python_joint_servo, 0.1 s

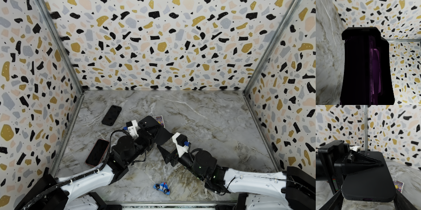R joints 63 73 27 44 17 1, 224 17 235, 71 70 -3, 70 -71 0, 74. L joints -41 68 25 41 1 -90, 283 53 242, 74 -67 -2, 2 -1 100, 9. Camera -138 62 889, 65 -1 -76, 0 -100 1
right.servo_j([1.091, 1.275, 0.472, 0.761, 0.295, 0.025])
right.gripper.move(0.074)
left.servo_j([-0.708, 1.185, 0.432, 0.715, 0.020, -1.572])
left.gripper.move(0.009)

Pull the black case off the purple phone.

right.servo_j([1.094, 1.239, 0.487, 0.720, 0.292, 0.019])
right.gripper.move(0.064)
left.servo_j([-0.715, 1.178, 0.434, 0.706, 0.062, -1.572])
left.gripper.move(0.000)
